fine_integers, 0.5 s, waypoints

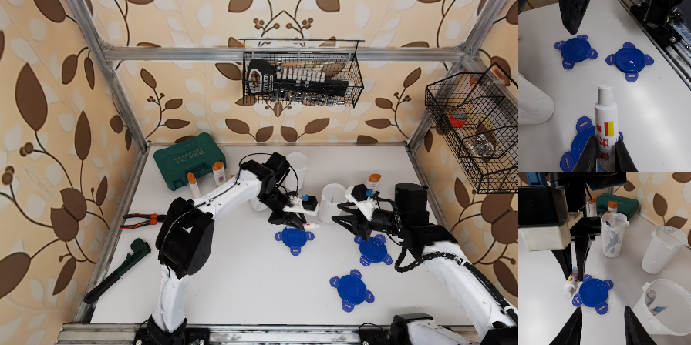R 287 -152 202, 45 79 -41, 87 -49 0, 40. L 284 -54 144, -31 -68 -66, -91 41 0, 16. Camera -119 61 887, 63 1 -78, 0 -100 -1
28725,-15233,20199,-19529,-11388,-12618,3991,28384,-5387,14374,12867,-19879,5807,1597

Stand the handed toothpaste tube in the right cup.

27538,-13365,21236,-19295,-12008,-12009,3908,29998,-5692,16771,12220,-19129,6206,1202
